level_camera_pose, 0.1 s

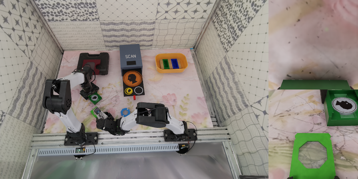R -224 925 317, -61 52 60, 69 -1 72, 42. L -300 922 472, 1 100 1, 67 -1 75, 70. Camera 941, 0 87 49, 100 0 0
R444731329439552560569499572042 L425730368501600501567499575070

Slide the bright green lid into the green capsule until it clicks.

R443731330438550560569500572042 L425730368500600501567499575060
